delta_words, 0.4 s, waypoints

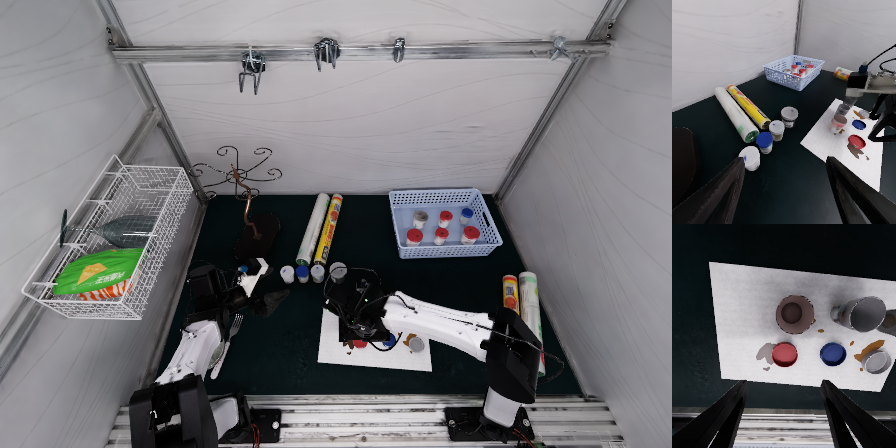R 62 818 282, -1 99 17, 100 1 1, 74. L -164 742 390, 78 28 56, 59 -3 -81, 85. Camera 905, -1 78 62, 100 1 0

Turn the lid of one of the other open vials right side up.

R tipaway 0 close 1 L up 6 tipaway 2 cw 1 open 1
